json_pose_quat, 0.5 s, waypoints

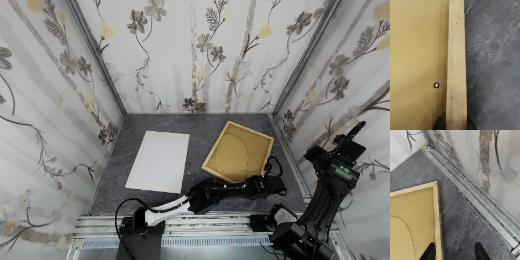R 219 -459 284, 69 -33 -64, -60 -76 -26, 33. L 204 -305 26, 57 -37 -74, -50 -86 5, 20. Camera -137 74 880, 64 -2 -77, -2 -100 1
{"right": {"position": [0.219, -0.459, 0.284], "rotation": [0.022, 0.836, -0.348, 0.424], "gripper": 0.033}, "left": {"position": [0.204, -0.305, 0.026], "rotation": [0.116, 0.902, -0.233, 0.344], "gripper": 0.020}}

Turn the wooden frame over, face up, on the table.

{"left": {"position": [0.209, -0.301, 0.024], "rotation": [0.097, 0.896, -0.238, 0.363], "gripper": 0.000}}
